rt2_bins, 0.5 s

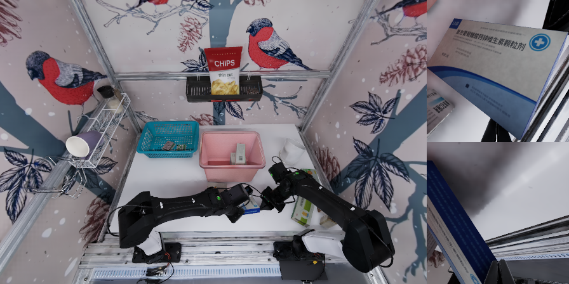R 156 -155 100, -14 48 -87, -75 -62 -22, 0. L 146 -42 100, 20 -40 -89, -82 -57 8, 0. Camera -122 61 886, 65 0 -76, -1 -100 0

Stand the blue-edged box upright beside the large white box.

0 127 128 148 130 86 127 255 128 128 149 125 174 128 255
